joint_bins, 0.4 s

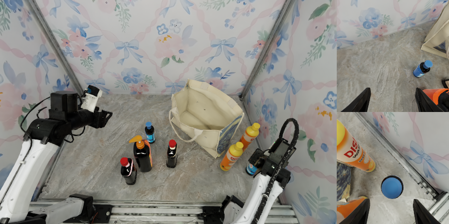R joints -40 47 47 -51 0 0, 180 -458 181, 48 -41 -77, -65 -76 0, 60. L joints -8 66 80 -50 10 8, 323 226 326, 75 -29 -59, -37 -93 -2, 65. Camera -112 -52 856, 64 1 -77, 1 -100 0

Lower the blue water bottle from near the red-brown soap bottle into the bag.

127 141 116 153 127 127 166 128 128 128 128 128 128 179
